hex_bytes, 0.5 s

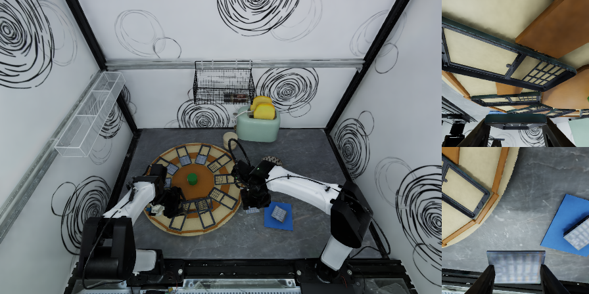R 123 773 338, -1 100 1, 99 1 13, 51. L -155 802 346, 48 87 8, -19 2 98, 53. Camera 885, 0 77 64, 100 0 0

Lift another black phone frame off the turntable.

8116B67DC80C803A9883E52075A97B953813A628D6
